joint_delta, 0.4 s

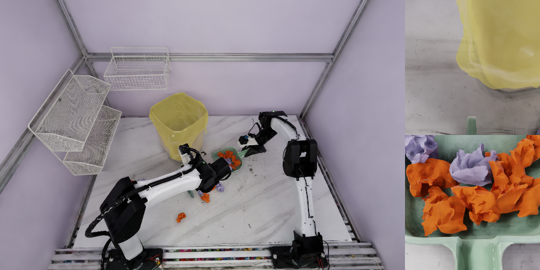R joints 4 145 128 -83 -37 -108, 446 -167 50, -17 58 -80, 95 30 1, 24. L joints -54 98 75 -63 -57 -80, 302 126 173, 70 45 -55, 51 -86 -5, 8. Camera -128 71 893, 63 -2 -77, -2 -100 1

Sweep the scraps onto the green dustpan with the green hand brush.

R500500500500500500476 L508510491550461484492
